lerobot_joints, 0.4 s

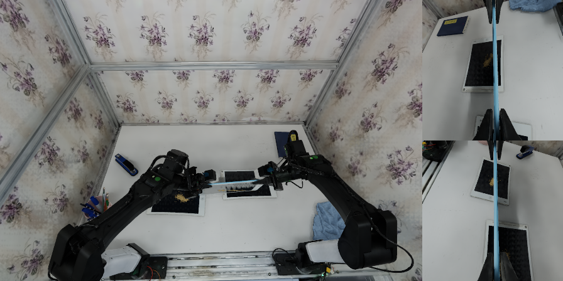R joints 7 80 60 -54 -52 -86, 255 -138 183, 9 80 -59, 96 8 25, 6. L joints -32 73 54 -26 33 47, 239 45 190, 21 -77 -60, -97 -7 -25, 6. Camera -129 56 882, 65 -3 -76, -3 -100 2
{"right_j1.pos": 6.5, "right_j2.pos": 80.1, "right_j3.pos": 60.5, "right_j4.pos": -53.9, "right_j5.pos": -51.8, "right_j6.pos": -86.2, "right_grip.pos": 7, "left_j1.pos": -32.0, "left_j2.pos": 72.8, "left_j3.pos": 53.5, "left_j4.pos": -26.5, "left_j5.pos": 33.1, "left_j6.pos": 47.0, "left_grip.pos": 7}

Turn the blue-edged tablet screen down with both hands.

{"right_j1.pos": 7.7, "right_j2.pos": 75.0, "right_j3.pos": 55.2, "right_j4.pos": -33.1, "right_j5.pos": -40.2, "right_j6.pos": -83.6, "right_grip.pos": 0, "left_j1.pos": -29.2, "left_j2.pos": 71.0, "left_j3.pos": 50.3, "left_j4.pos": -20.1, "left_j5.pos": 23.4, "left_j6.pos": 60.4, "left_grip.pos": 0}
